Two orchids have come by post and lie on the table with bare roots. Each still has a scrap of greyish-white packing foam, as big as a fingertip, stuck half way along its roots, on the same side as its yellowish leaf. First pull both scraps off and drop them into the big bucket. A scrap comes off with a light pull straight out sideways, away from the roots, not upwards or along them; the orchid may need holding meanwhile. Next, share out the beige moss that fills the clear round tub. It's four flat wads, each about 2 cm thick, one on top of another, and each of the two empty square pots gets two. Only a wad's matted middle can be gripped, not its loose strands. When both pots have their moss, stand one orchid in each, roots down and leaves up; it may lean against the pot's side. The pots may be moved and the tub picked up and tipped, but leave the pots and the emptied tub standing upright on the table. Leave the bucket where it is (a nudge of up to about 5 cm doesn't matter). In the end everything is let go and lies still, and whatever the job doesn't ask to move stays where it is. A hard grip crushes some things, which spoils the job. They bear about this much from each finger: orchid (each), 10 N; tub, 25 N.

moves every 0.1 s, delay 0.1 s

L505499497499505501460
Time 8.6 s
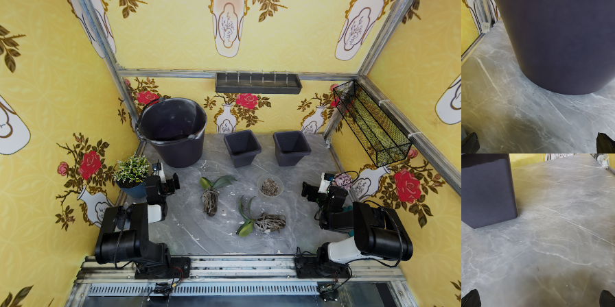C549 R607699372503541591598514490093 L429692379487539591599499515094

L510497494498510501460
L517495490497518502465
L523493487496523503485
L528497484494528504492
L532501483493530504500
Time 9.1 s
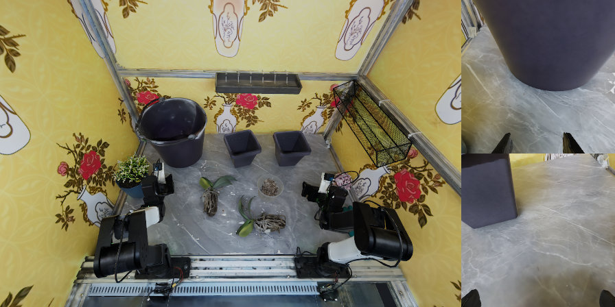C549 R607699372503541591598514490093 L432689377498540592600501501040

L533502482492532504500
L533499483493532504500
L533496484494533504500
L533496483495533503500
L533499481495533503500
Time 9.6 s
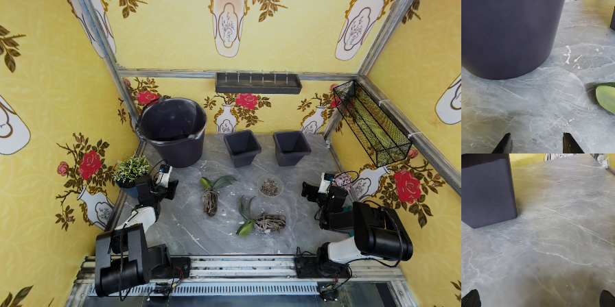C549 R607699372503541591598514490093 L442689371526549583595505468040

L533500480495533502500
L533500479495533502500
L533502479494532502500
L532504477494532502500
L532505476494532501500
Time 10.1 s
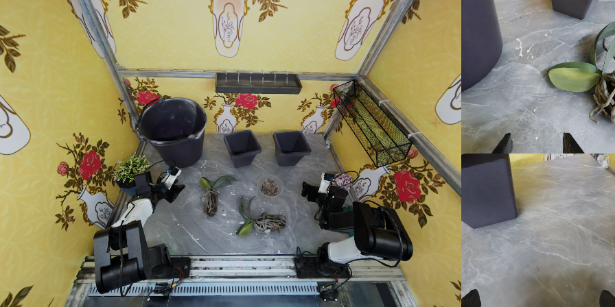C549 R607699372503541591598514490093 L451690366550556566577506437040

L533506475494532501500
L533505475494532500500
L527503479495525499500
L523501480496521498500
L521500482497519498500
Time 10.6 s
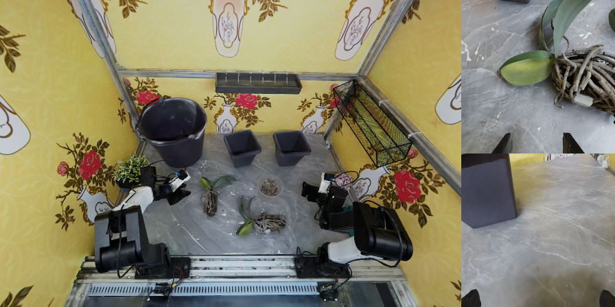C549 R607699372503541591598514490093 L459693360564563543553504415040

L520499484497518497500
L518499486497516497500
L515497488497512496500
L514496489497511496500
L514496489497510496500
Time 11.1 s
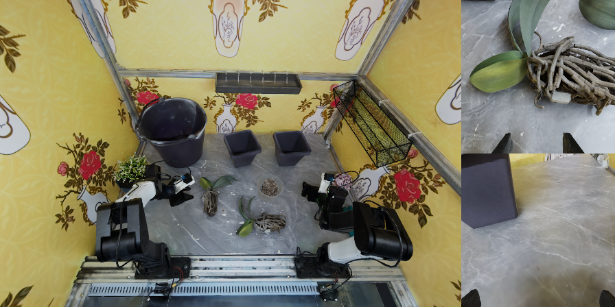C549 R607699372503541591598514490093 L463695357569566531538503408040

L515497490497511496500
L514497489497511496500
L512496491497508496500
L509495493498505495500
L508494494498504495500
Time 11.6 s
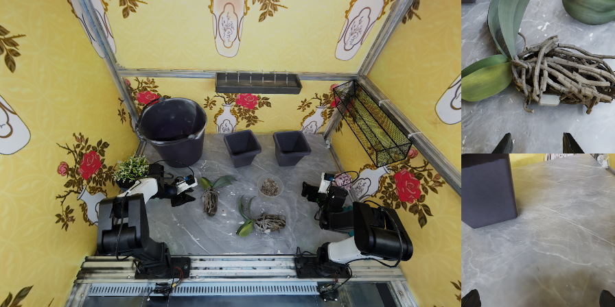C549 R607699372503541591598514490093 L466696355570567523529502404040

L507494494498503495500
L507494495497503495500
L507494495497502495500
L506494496498502495500
L505496496499501497500
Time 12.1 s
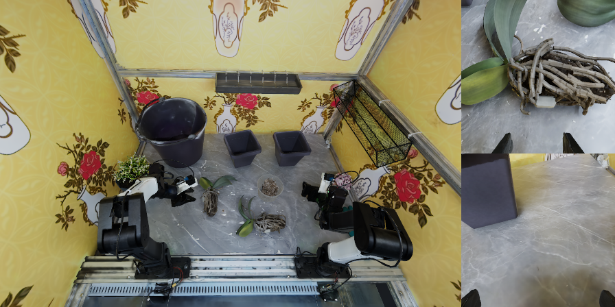C549 R607699372503541591598514490093 L466695355572566521527501404040

L503497498
L502498499
hold
hold
hold
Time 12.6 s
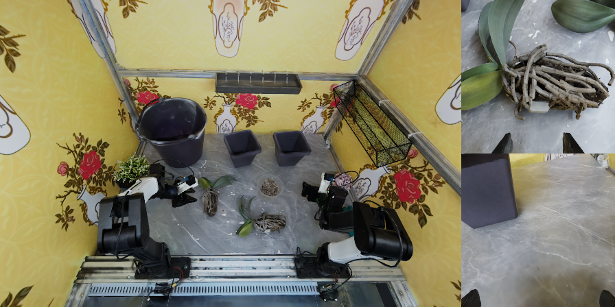C549 R607699372503541591598514490093 L468695353574564519526499404040

L503508502
L508516503
L511524503500500500500
L512530502
L511528504
L510524506
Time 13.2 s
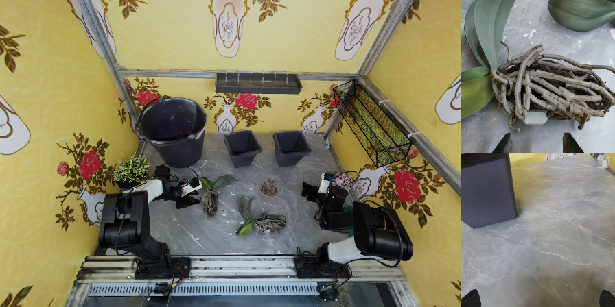C549 R607699372503541591598514490093 L472700353575564518524499403040

L509520508
L509519508
L505515505
L501512504500498502500
L497510503500497502500
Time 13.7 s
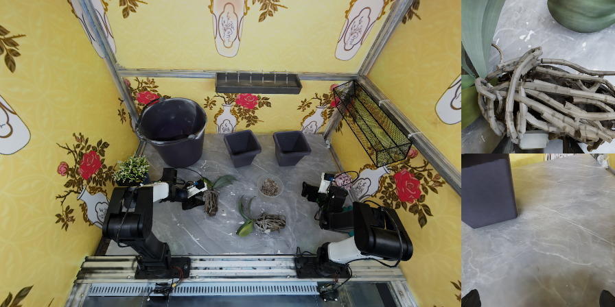C549 R607699372503541591598514490093 L477704355576563518523499403040

L496510501499498503500
L497509500499498503495
L497509500499498503495
L497509499499498503495
L497507499499499502495
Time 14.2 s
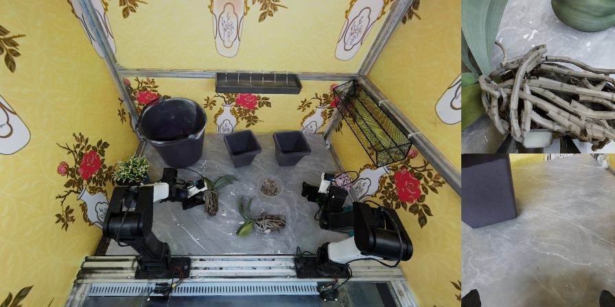C549 R607699372503541591598514490093 L476705355575563519525500403035

L498505499499499501495
L499502500500500501495
L499500500500500500495
L500499500500500500495
L500499500500500500495
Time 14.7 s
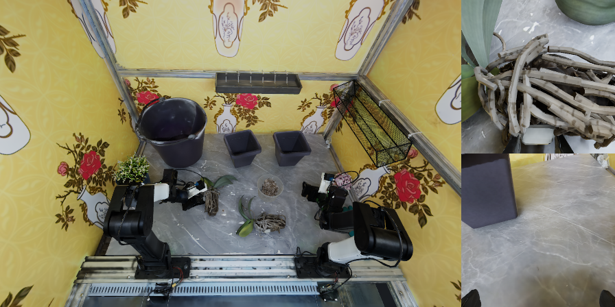C549 R607699372503541591598514490093 L476707355574565519526499403027

L500499500500500500495
L500499500500500500495
L500499500500500500495
L500499500500500500495
L497501499500500500509
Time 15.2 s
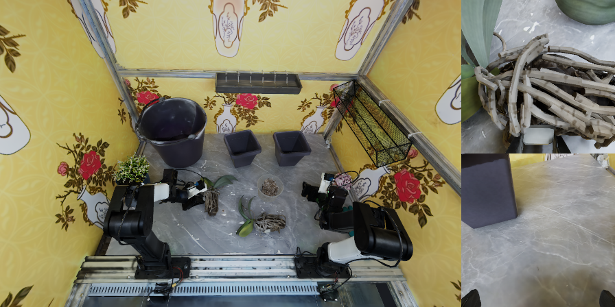C549 R607699372503541591598514490093 L476707355574565519526499403024

L494502498
L489503496
L485503495
L482503494
L482502492
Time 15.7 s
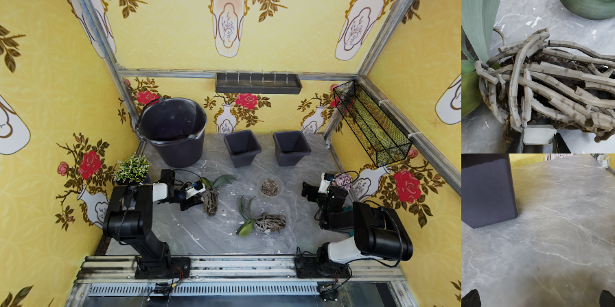C549 R607699372503541591598514490093 L473707355573565520527500404024

L486500492
L489498493500503498500
L493485499500503498500
L496473505501502497500
L497455512502502497500
